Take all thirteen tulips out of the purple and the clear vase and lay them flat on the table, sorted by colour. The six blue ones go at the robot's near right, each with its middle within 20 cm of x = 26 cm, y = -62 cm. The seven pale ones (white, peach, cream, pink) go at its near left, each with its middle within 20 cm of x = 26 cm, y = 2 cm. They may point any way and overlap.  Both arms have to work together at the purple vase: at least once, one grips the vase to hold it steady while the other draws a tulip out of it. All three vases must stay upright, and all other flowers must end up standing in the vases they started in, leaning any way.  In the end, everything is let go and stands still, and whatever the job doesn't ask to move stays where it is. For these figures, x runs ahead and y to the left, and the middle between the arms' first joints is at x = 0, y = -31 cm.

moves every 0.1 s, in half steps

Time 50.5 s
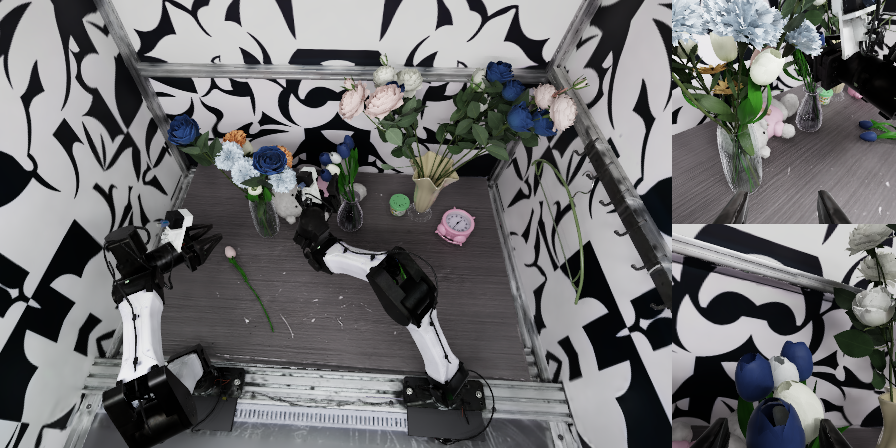C555 R494671415524485596593474473050 L431675370568516571573496431037

R501506504
R501504502
hold
hold
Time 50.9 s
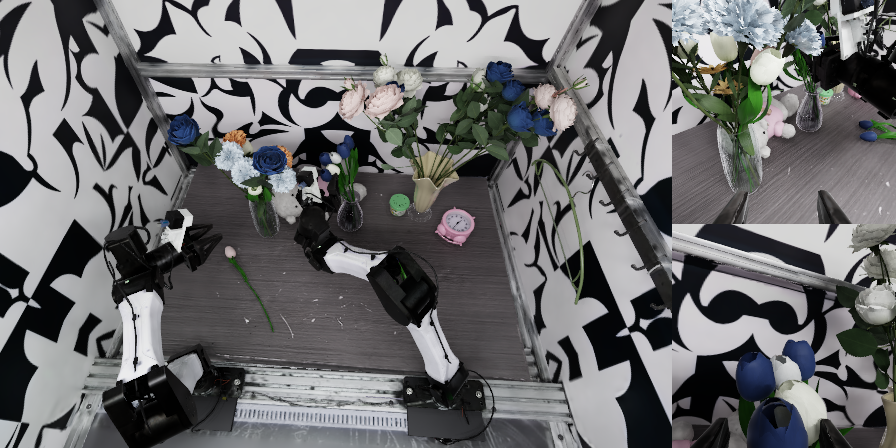C555 R494672416523486596593474474050 L431675370568516571573496431037

hold
hold
R501500498500500500495
R501500498500502500495
R501500498500502500494
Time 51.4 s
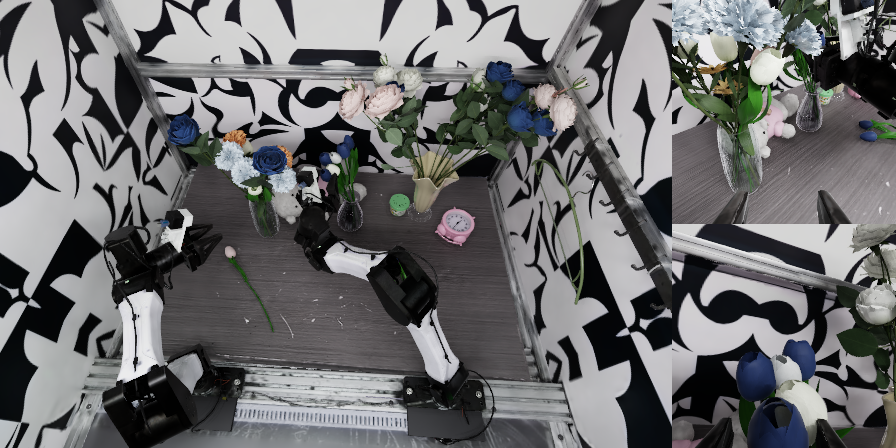C555 R494672416523486596593474474045 L431675370568516571573496431037

R501500498500500500494
R501500498500500500494
R501500498500500500494
R501500498500502500494
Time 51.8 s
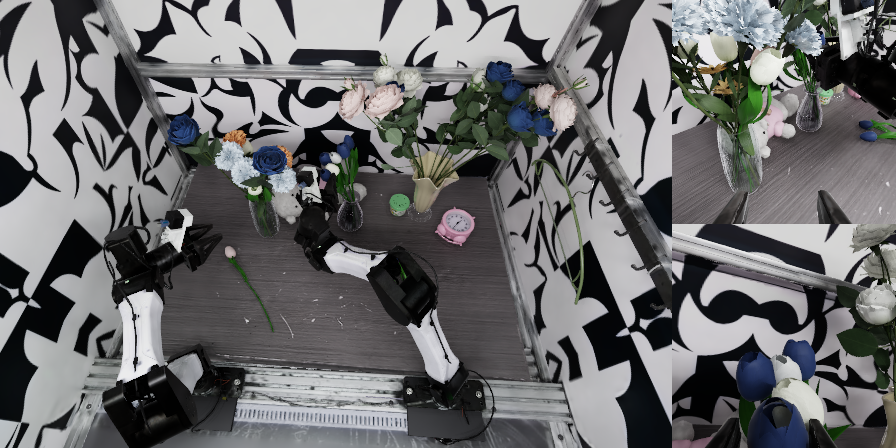C555 R494672416523486596593474474036 L431675370568516571573496431037

R501500498500500500494
R501500498500502500494
R502500499500502500494
R502500499500502500494
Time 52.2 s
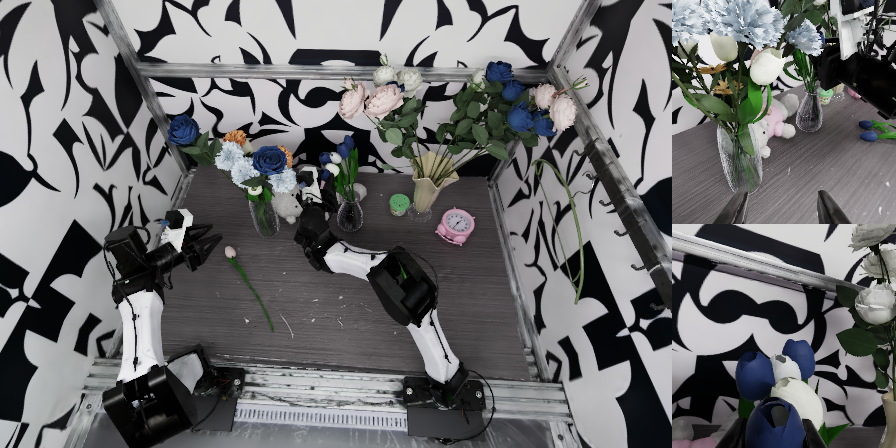C555 R494672416523486596593474474028 L431675370568516571573496431037

R502500501501500498494
R500500500501500498494
R500500500500500500494
R500500500500500500495
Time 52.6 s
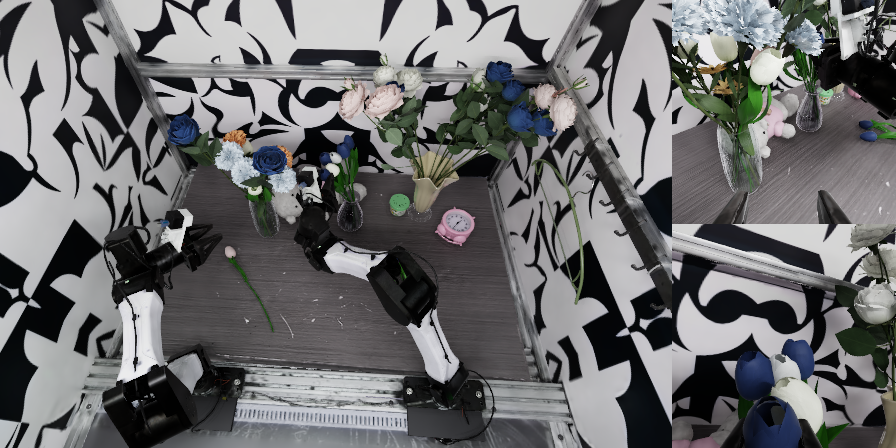C555 R494672416523486596593474474024 L431675370568516571573496431037

R500500500500500500495
R497482497500500500507
R493464496
R490424489
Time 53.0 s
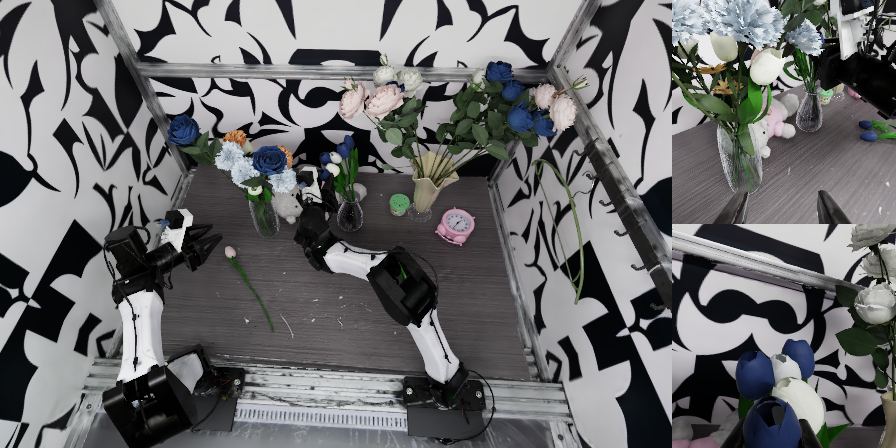C555 R494672416523486596593473474024 L431675370568516571573496431037

R490384485501500502500
R492346475504498507500
R500322467507496514500
R512316464508496517500
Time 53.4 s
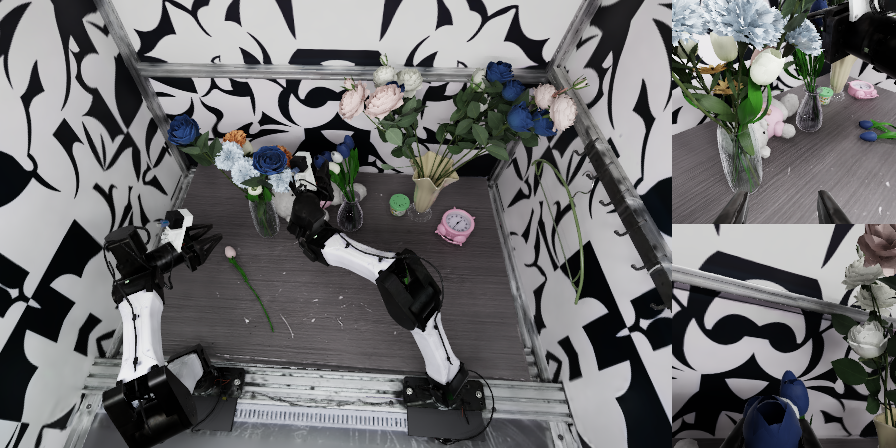C555 R491658415522486596593474475024 L431675370568516571573496431038

R518326463506496518500
R516346455504496518500
R511364443502494517500
R504392439502494515500
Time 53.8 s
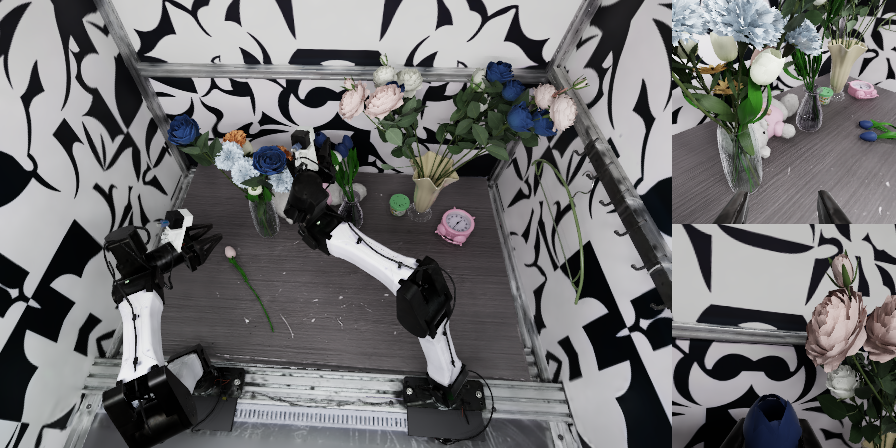C555 R492633408522484596596484476024 L431675370568516571573496431038

R503414443501496513500
R506442460501498511500
R512460476500500508500
R516468486500500506500
